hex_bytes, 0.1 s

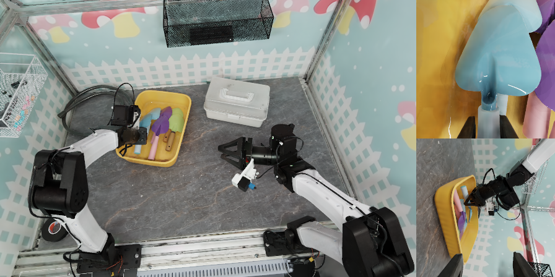R 39 645 338, -97 19 18, -18 -98 4, 49. L -294 799 499, 2 86 51, 100 0 -4, 22. Camera 845, -2 85 52, 100 2 0

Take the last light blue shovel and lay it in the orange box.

8008008008008008007578127FD7A48008008008BA
